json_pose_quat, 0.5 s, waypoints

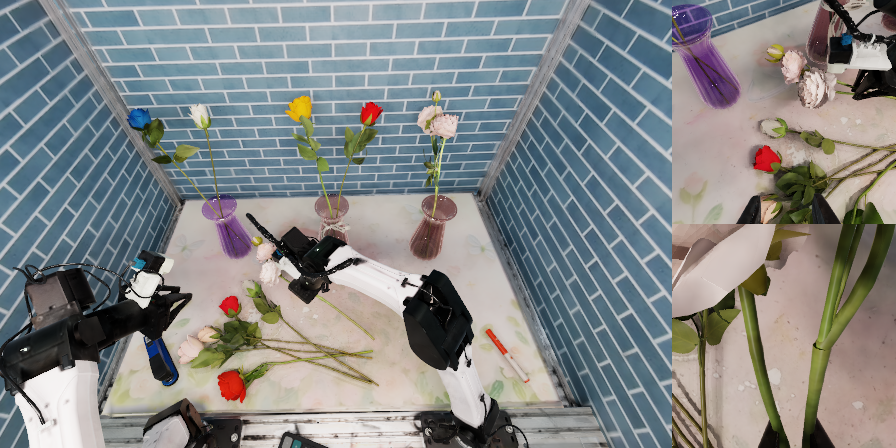R 320 63 103, 19 26 -95, 81 -59 0, 14. L 221 297 285, 68 -40 -62, -50 -86 0, 30. Camera -60 -25 846, 63 0 -78, -2 -100 -2
{"right": {"position": [0.320, 0.063, 0.103], "rotation": [0.073, -0.880, -0.446, -0.146], "gripper": 0.014}, "left": {"position": [0.221, 0.297, 0.285], "rotation": [0.115, 0.869, -0.234, 0.421], "gripper": 0.030}}

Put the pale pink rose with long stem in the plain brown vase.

{"right": {"position": [0.323, 0.066, 0.123], "rotation": [0.083, -0.876, -0.443, -0.171], "gripper": 0.000}, "left": {"position": [0.222, 0.296, 0.285], "rotation": [0.115, 0.869, -0.235, 0.420]}}
